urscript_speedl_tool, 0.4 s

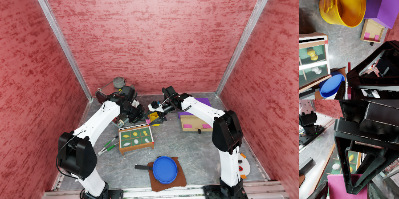R -14 591 428, -87 41 -28, -38 -19 90, 55. L -30 590 430, 62 77 15, 75 -64 20, 10. Camera 803, -1 71 70, 100 2 0

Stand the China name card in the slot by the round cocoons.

speedl(in_tool([0.000, 0.000, 0.000, 0.00, 0.00, 0.00]), a=5) # right
rq_move(121) # right
speedl(in_tool([0.000, -0.002, 0.001, 0.00, 0.00, 0.00]), a=5) # left
rq_move(255) # left
